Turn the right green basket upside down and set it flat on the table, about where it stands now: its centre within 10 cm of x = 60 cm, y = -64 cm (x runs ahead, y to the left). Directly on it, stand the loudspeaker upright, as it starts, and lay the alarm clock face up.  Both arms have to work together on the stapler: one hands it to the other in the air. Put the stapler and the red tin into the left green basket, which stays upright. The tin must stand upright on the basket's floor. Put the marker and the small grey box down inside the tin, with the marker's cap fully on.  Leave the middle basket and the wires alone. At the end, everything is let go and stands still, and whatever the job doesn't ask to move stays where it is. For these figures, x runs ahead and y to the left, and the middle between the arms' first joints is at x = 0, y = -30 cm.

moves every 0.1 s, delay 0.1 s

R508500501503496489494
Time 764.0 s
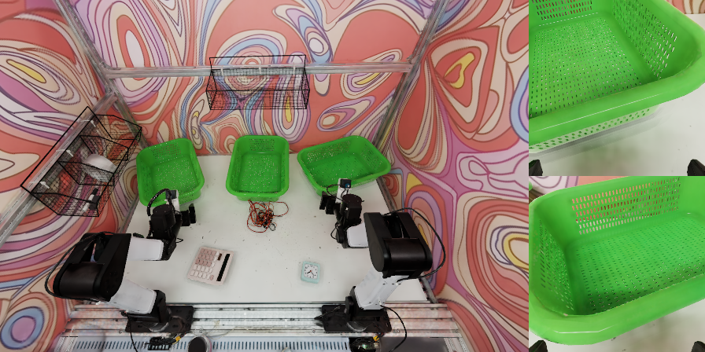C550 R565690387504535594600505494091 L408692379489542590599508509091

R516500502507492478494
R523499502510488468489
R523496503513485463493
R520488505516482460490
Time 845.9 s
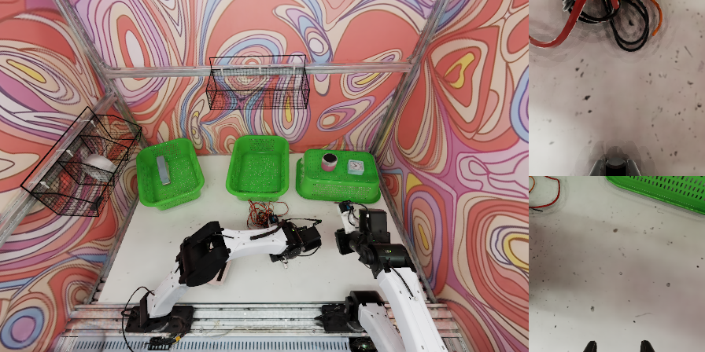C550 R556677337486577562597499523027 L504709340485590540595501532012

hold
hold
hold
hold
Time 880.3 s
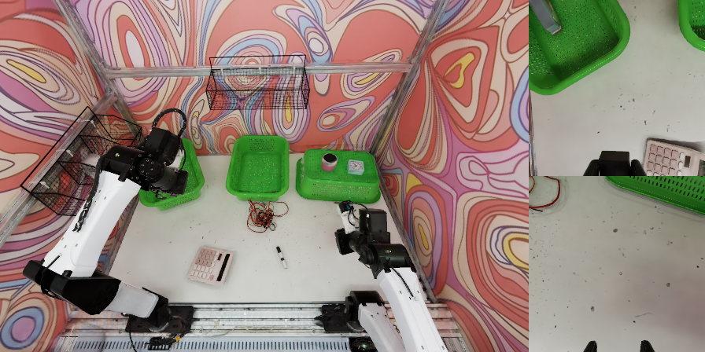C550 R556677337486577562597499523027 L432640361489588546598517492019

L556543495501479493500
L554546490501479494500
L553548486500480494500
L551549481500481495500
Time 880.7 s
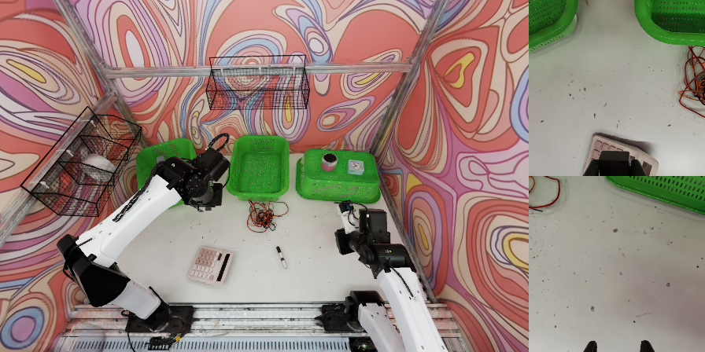C550 R556677337486577562597499523027 L451652356490590541599510502019

L550550478499481495500
L548550473499482496500
L546551469498483496500
L544552464497484497500
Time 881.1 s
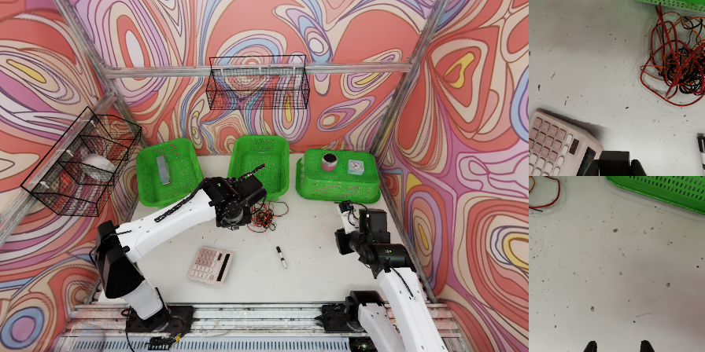C550 R556677337486577562597499523027 L471668347490593536599505513019

L542552460496484497500
L537555458496485497500
L532558457496486498500
L517561470497488499500
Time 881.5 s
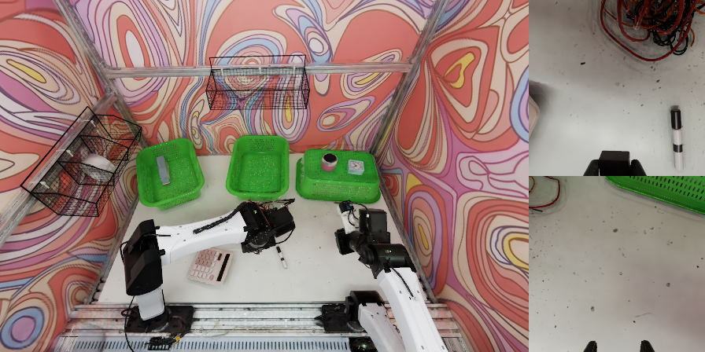C550 R556677337486577562597499523027 L487685332491595531597501522019

L507562483498490500500
L497550495500493501500
L495536502501495501500
L495525504502497501500
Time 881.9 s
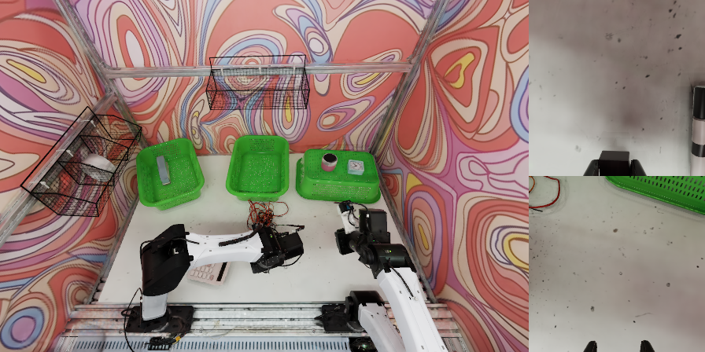C550 R556677337486577562597499523027 L491703325491596527596501529019

L494522504502498502500
L490518502501498504500
L488513501501499505500
L487508501501499505500
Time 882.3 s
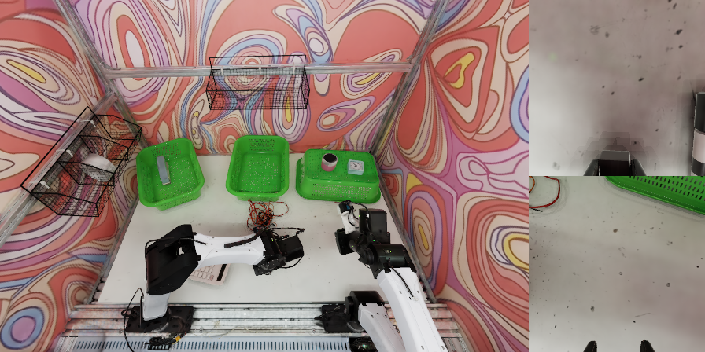C550 R556677337486577562597499523027 L493707326493596528595498531019

L486506501501499505500
L484506501500499506500
L484506500500499506500
L486504500500499506500
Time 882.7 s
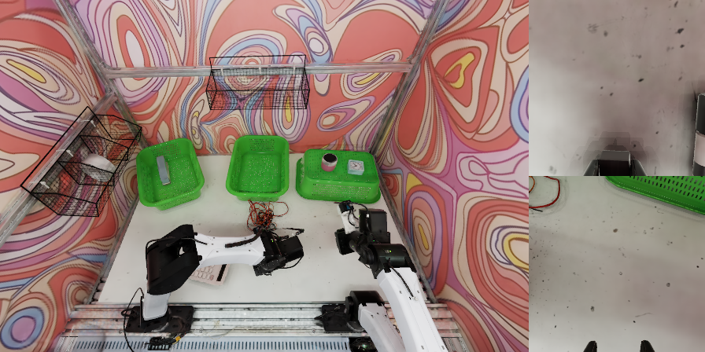C550 R556677337486577562597499523027 L493708325493596528595498531019

L489502501501499505500
L492501502501500504500
L494501502501500503500
L495501502
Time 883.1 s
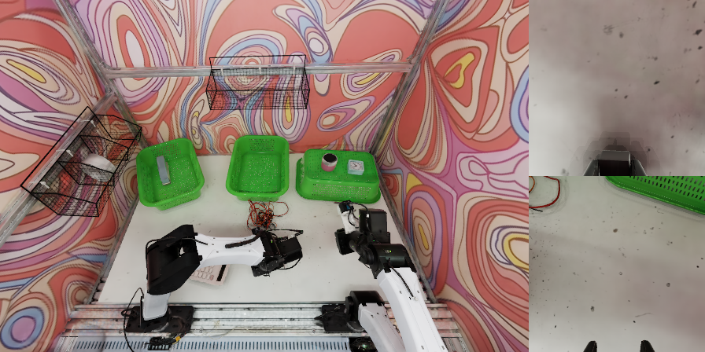C550 R556677337486577562597499523027 L491708325490596528595501531019

L497501501
L498500501
hold
hold
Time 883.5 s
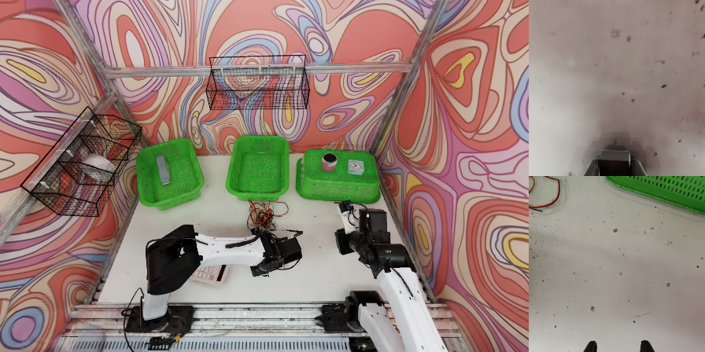C550 R556677337486577562597499523027 L490709325489595528595502531019

hold
L501500501500500500519
L501500500500500500519
L501500500500500500512
hold
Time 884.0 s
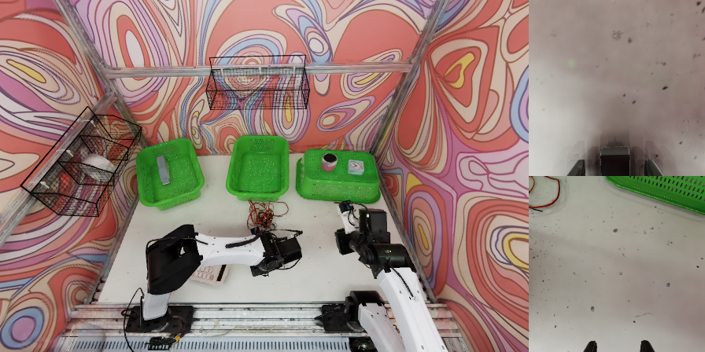C550 R556677337486577562597499523027 L490709325488595528595502531037

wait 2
L501482500
L501464501
L491445504501501498500
L479431506502503497500
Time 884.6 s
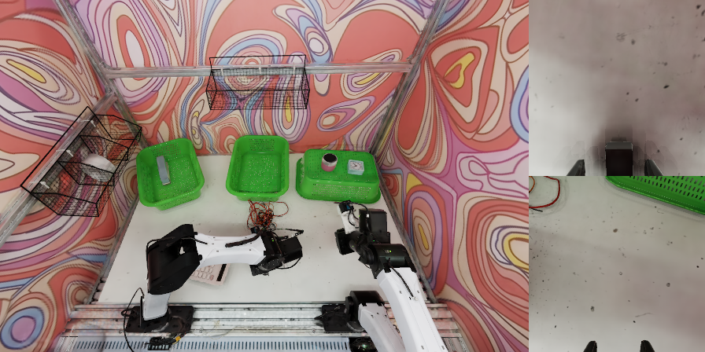C550 R556677337486577562597499523027 L489706325487595527595504531037

L454433515505509497500
L437443523508516497500
L423458523509521499500
L424465522511526500500
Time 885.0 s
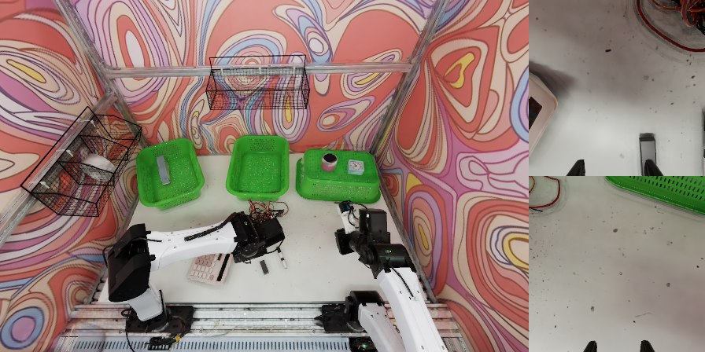C550 R556677337486577562597499523027 L474688331491595531597500526037

L432465516513530498500
L436464512514532498500
L436463505515531499500
L438465499514530500500
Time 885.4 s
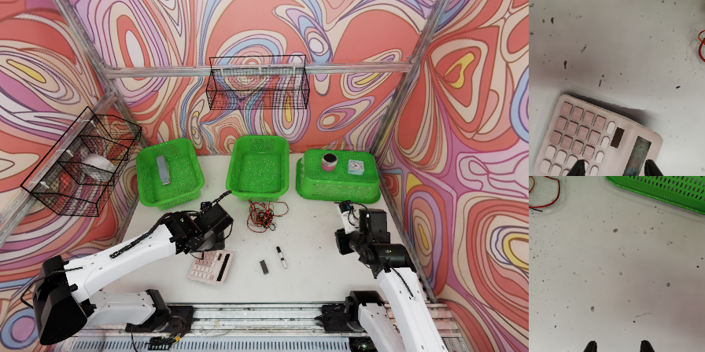C550 R556677337486577562597499523027 L446678336498591541600499507037

L438469494512524501500
L437472490509519503500
L436477488507509503500
L437481486505503502500
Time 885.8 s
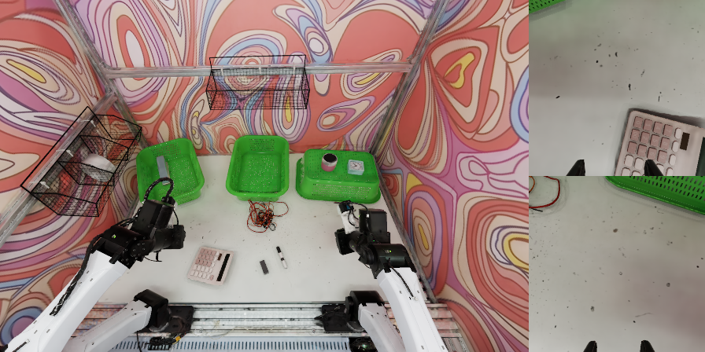C550 R556677337486577562597499523027 L415667335499586552600500501037

L440481481506496500500
L443477479508492500500
L449472472511489501500
L451471468512487502500
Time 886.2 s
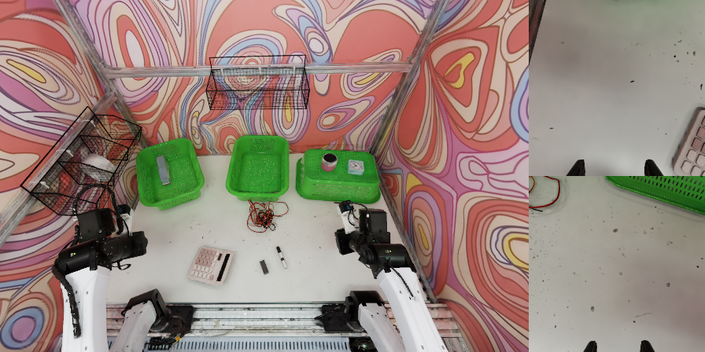C550 R556677337486577562597499523027 L389664325485586549596501528037

L455472460513486504500
L458474457513487506500
L463478454512488508500
L465480453511489510500
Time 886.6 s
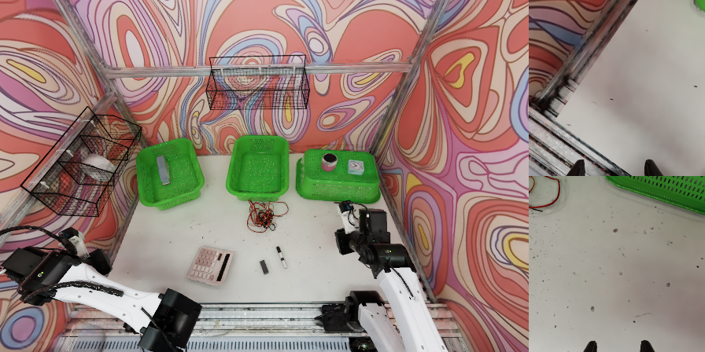C550 R556677337486577562597499523027 L373661308470584545581498558037

L471482449510489513500
L473483444508488515500
L477487440505487516500
L477491437502486517500
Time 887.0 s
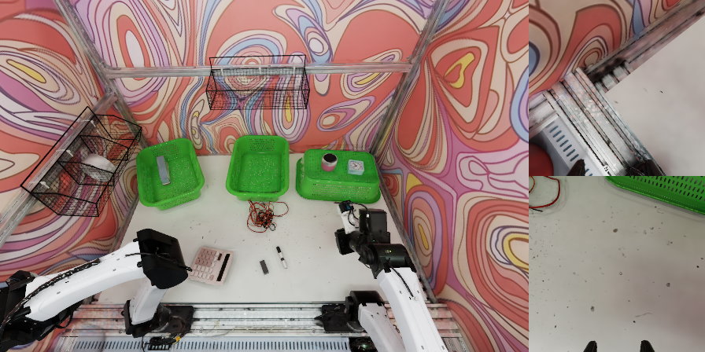C550 R556677337486577562597499523027 L363661282456581538557493582037

L482495433500484516500
L485498428498482516500
L486492451496490515500
L485488476495498514500
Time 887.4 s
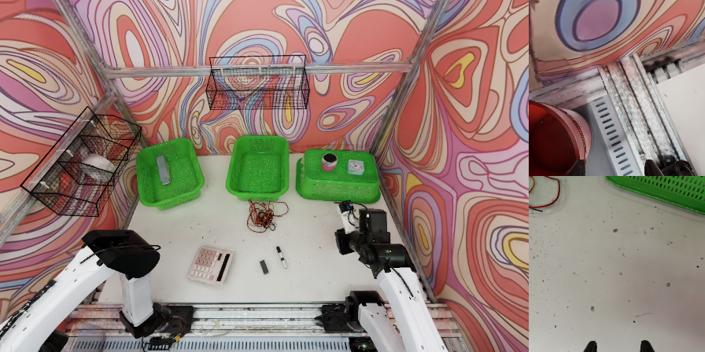C550 R556677337486577562597499523027 L361665262447580530538490592037

L484482495494503514500
L486482499495503513500
L487482500496503512500
L488483501496503512500
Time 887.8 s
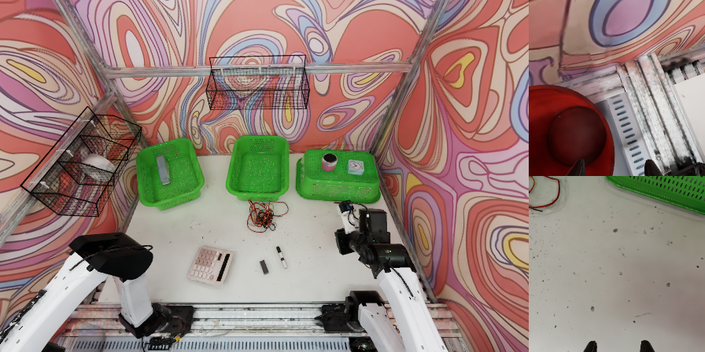C550 R556677337486577562597499523027 L360665257444578527536493593037

L489484501497502510500
L492488502498502508500
L494493502500501505500
L497498502
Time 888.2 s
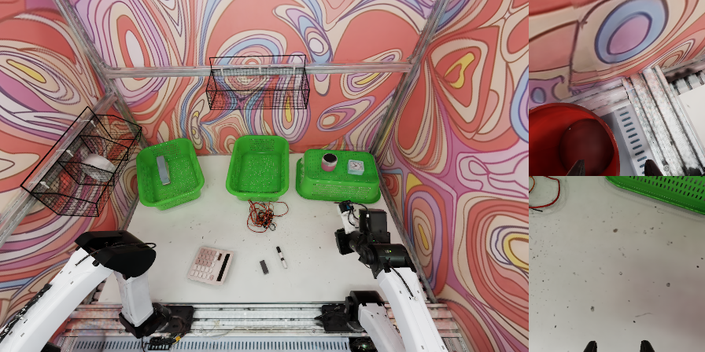C550 R556677337486577562597499523027 L358662258439574526538499593037

hold
hold
L501502500
L501502500
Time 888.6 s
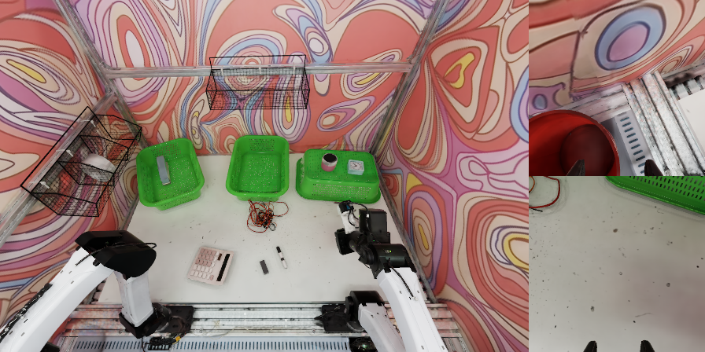C550 R556677337486577562597499523027 L357661258437573527538499592037

L501502500
L501502500
L501502500
L501502500
L501502500
L501502500
L495515500500499499500
L489528500500497499500
L491535500500497499500
L494531495498496499500
L497521491496496500500
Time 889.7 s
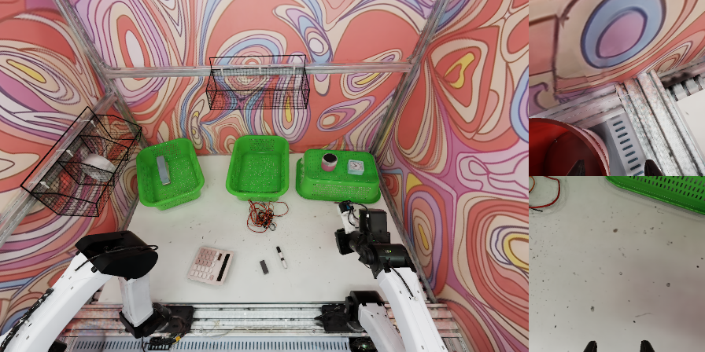C550 R556677337486577562597499523027 L356669260438573530539495592037

L498516492496497500500
L499510494497498500500
L500506495497498500500
L501503496498498499464
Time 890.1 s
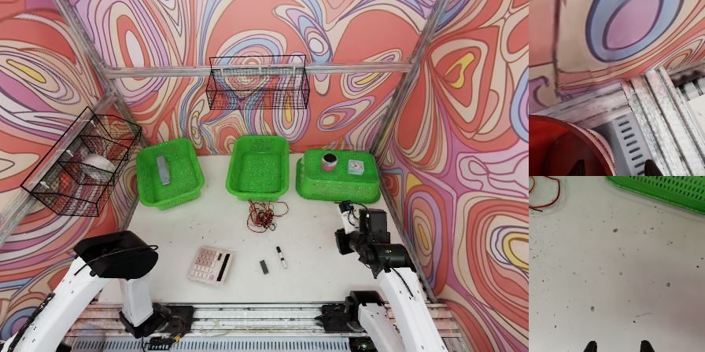C550 R556677337486577562597499523027 L355674259437573528538497593037

L501503497499498499464
L502503498499498498484
L503503499499498498493
L503503499500498498493
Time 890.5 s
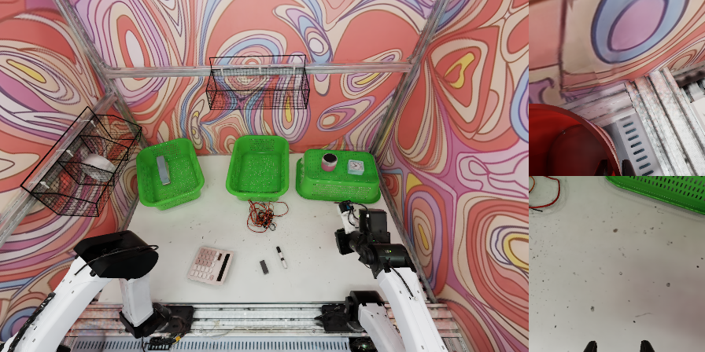C550 R556677337486577562597499523027 L354674259436573527537499593008

L503503499500499498493
L502491499
L502478500
L501466499
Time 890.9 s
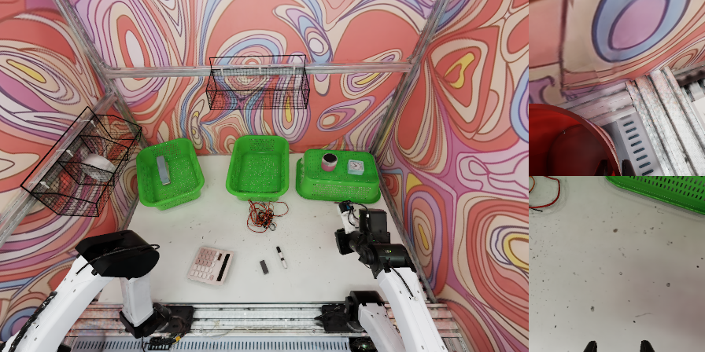C550 R556677337486577562597499523027 L355673259438574526536497593008

L499455498
L498466500
L499481502
L500493503
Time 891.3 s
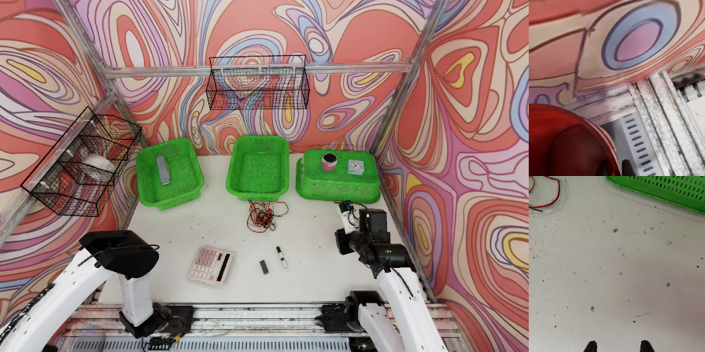C550 R556677337486577562597499523027 L355663258438575524536500593008

L498494502
L497493500
L496492499
L496492499
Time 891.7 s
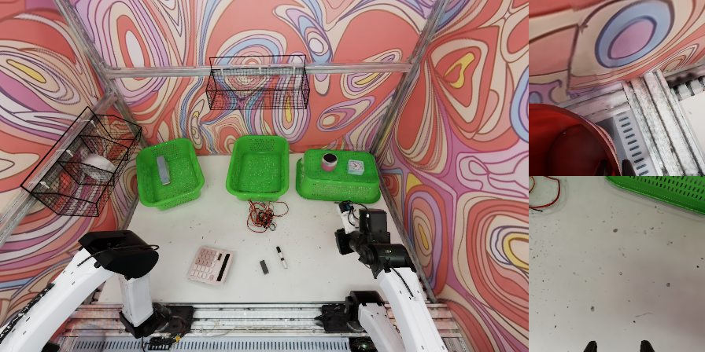C550 R556677337486577562597499523027 L356664259439575526536497593008

L496493499
L497496500
L498497501
L498498501
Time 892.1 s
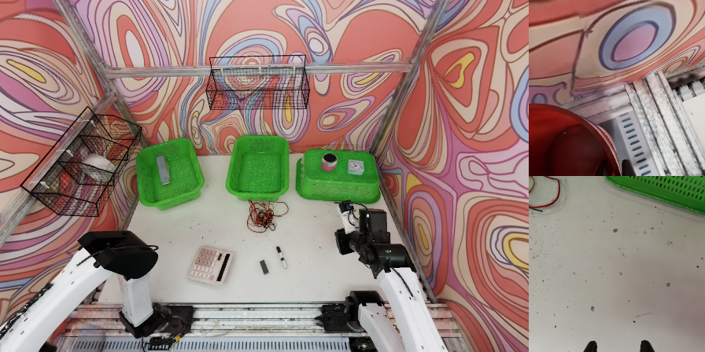C550 R556677337486577562597499523027 L355663258439575525536498593008

L498498501
L499498501
hold
hold
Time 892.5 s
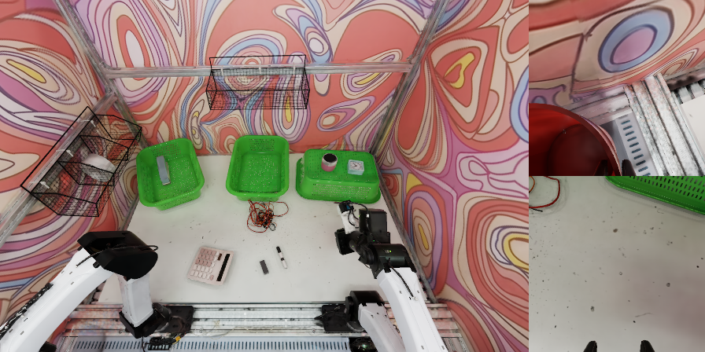C550 R556677337486577562597499523027 L355662258438574526536498593008

hold
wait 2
L504495521500511500493
L509489542500522501493
L514485557500531501493
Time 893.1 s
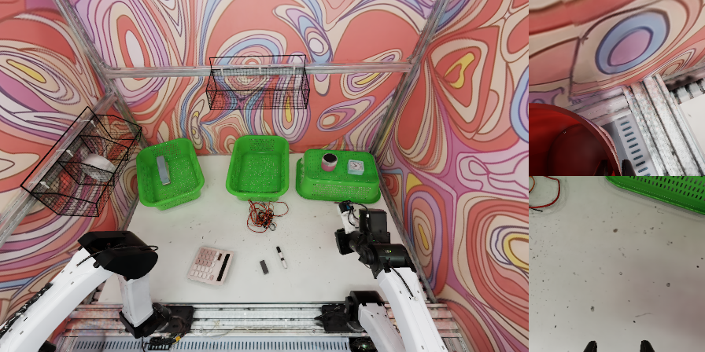C550 R556677337486577562597499523027 L355661262440574530544499590008

L519484563501535501493
L520487564501536501493
L520490564502537500493
L519494564502537500493
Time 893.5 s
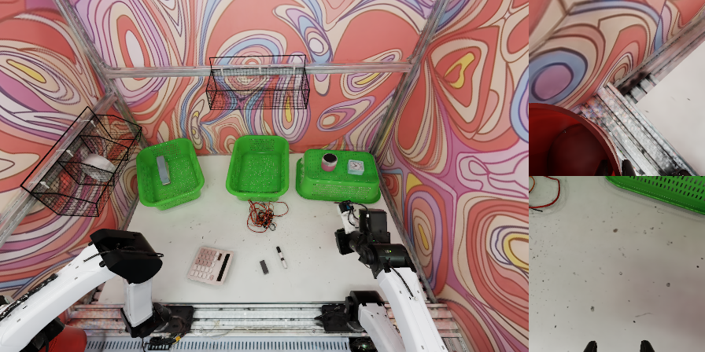C550 R556677337486577562597499523027 L359656280454573551574500567008

L518496562502536499493
L521497559501534499493
L524497555501533499493
L528498551501532499493
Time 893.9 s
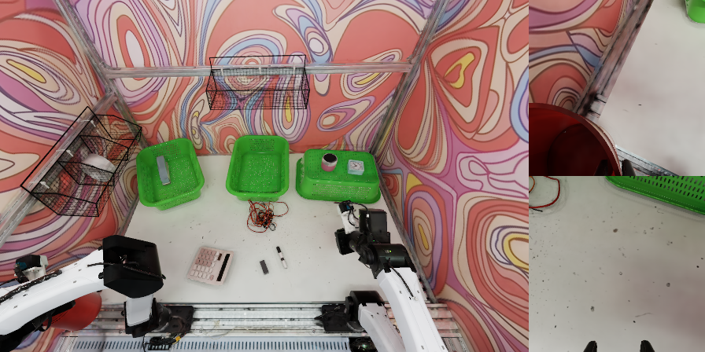C550 R556677337486577562597499523027 L363656298476573564594500535008

L532498548501532499493
L536499544500531499493
L540499541500531499493
L542500536499531501493
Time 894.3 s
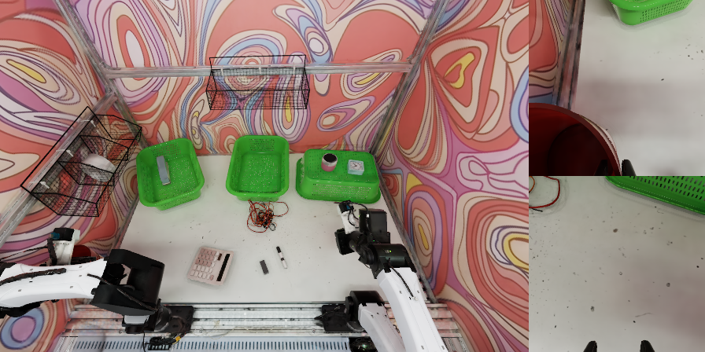C550 R556677337486577562597499523027 L375655316505573569600501491008

L542502533498530503493
L539504529497528507493
L535508526495527510493
L529513523494524515494
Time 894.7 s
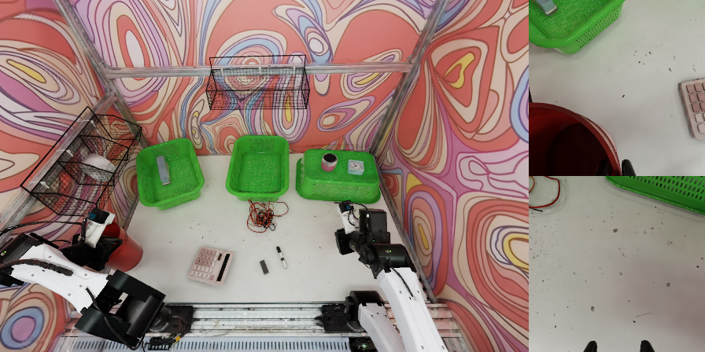C550 R556677337486577562597499523027 L390654328527573563588507454008

L523517522493522519494
R485506492501499501500 L520520521495520522494
R471512484502498501500 L516520521497518525494
R461518477502498501500 L516520521499517526494
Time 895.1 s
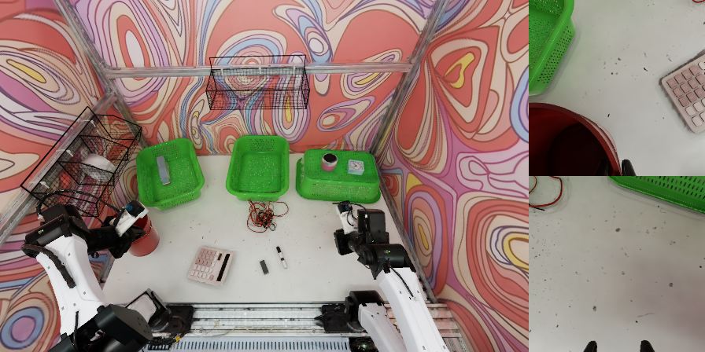C550 R550679335483578561596500528027 L403657334533580551566519427008

R464517477504502502500 L516518521501517527494
R469516480504507502500 L517516522504517528494
R471518483504510502500 L517516522507517528494
R472516486505512502500 L519515521510517528494
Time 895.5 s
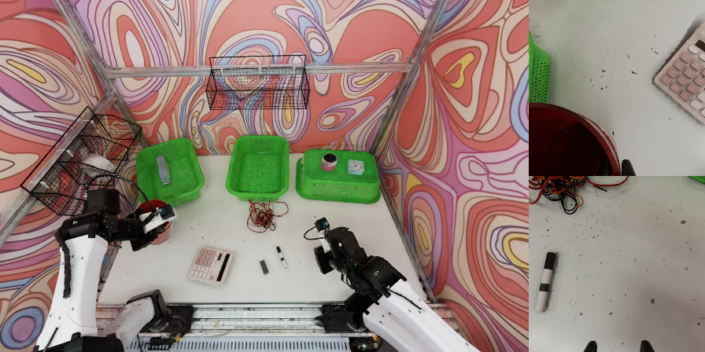C550 R534685324474576559591500541027 L416662338529585543534533412008

R472514489506513503500 L521513521512516528494
R474513494507514503500 L523510520515517527494
R475511498507513505500 L525508521517516526494
R477509504507513506500 L526508519519516524494
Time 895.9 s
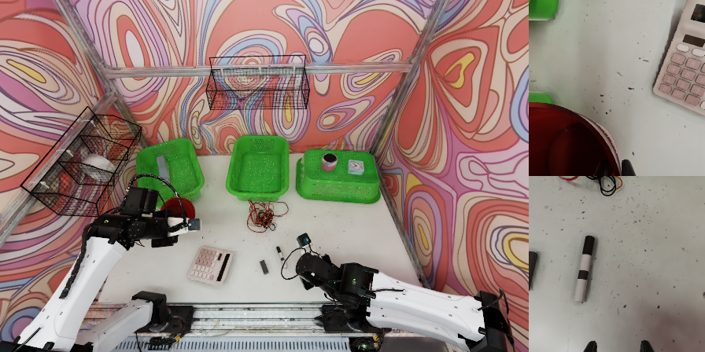C550 R523691318475576560591497541027 L428666340524587543503543410008

R477508506506511506500 L529508518521517523494
R475509507506509506500 L531508516522518522494
R474510507505507505500 L534506515524518521494
R481504507505505505500 L519501516520510515494
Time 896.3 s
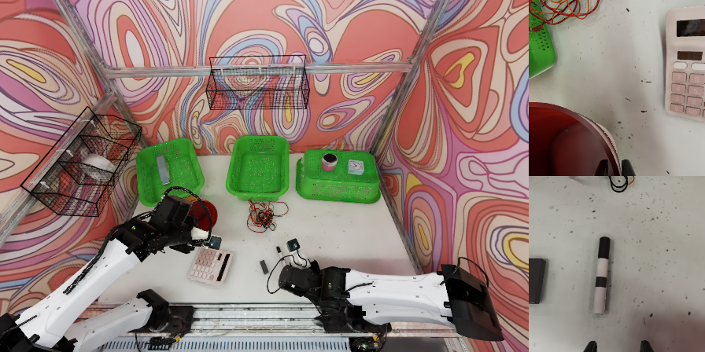C550 R516697318480575562593496535027 L442671338522585548468552421008

R488496507505505506500 L504496519516501509494
R494491507505504506500 L492493520513494505494
R497492506504503504500 L490495517510493504494
R500494505504503502500 L491496514509494503494
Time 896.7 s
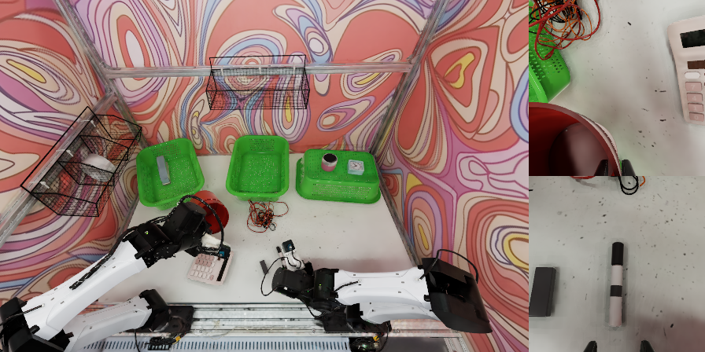C550 R512698318478574564594499533027 L447671339521582553456557430008

R501495504504503501500 L492497513508494503494
R501496504503502501500 L493497511507495502494
R501497502 L495496509505496501494
R500498501 L497497505503497501494
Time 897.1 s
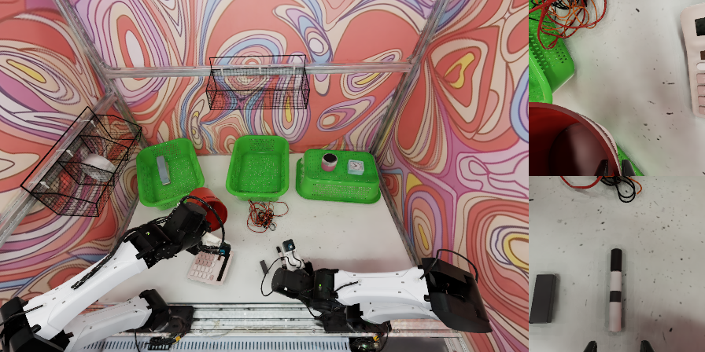C550 R512697319479572566595499532027 L446671341518580558457559432007

L498498503
L498499501
hold
hold
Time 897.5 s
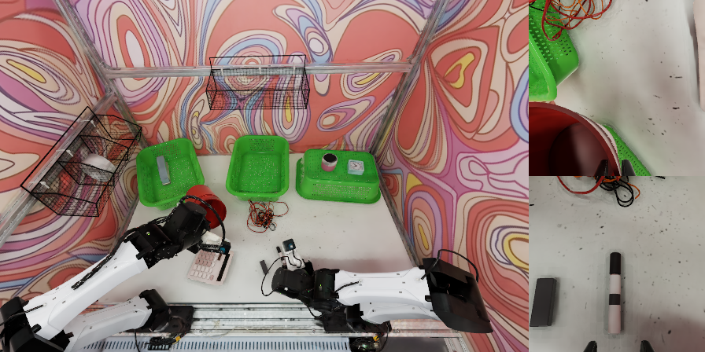C550 R512697320479571567595499531027 L446670342516578560457560433007

hold
R497515504
R493528509500501499500
R493529508
R495518505
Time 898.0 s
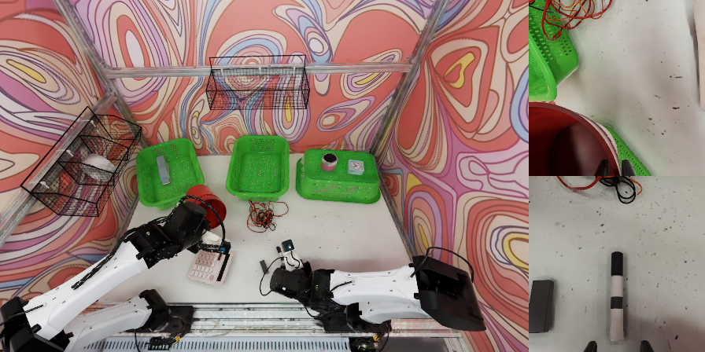C550 R512701321481572567595497530027 L446670342516578560457560433007

R493502503500499504500
R494507504500499503500
R498517505
R500522504
